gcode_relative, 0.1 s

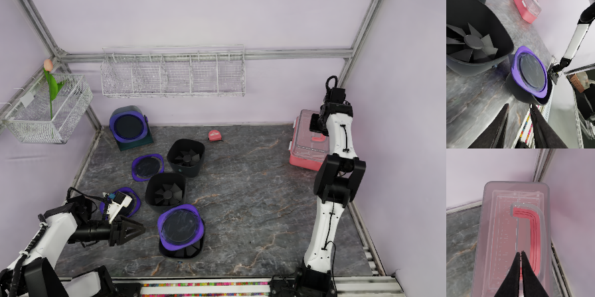R 567 -468 158, 54 -17 -83, -29 -96 1, 0. L 167 207 124, 21 -85 -48, -59 -50 64, 30. Camera -121 -59 855, 64 -1 -77, -2 -100 -1

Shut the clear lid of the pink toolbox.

T1 G91 G1 X-0.1 Y0.3 Z-2.2 A-0.2 B-0.3 C0.2 S0.0
T2 G91 G1 X0.0 Y0.0 Z0.0 A0.0 B0.0 C0.0 S29.5
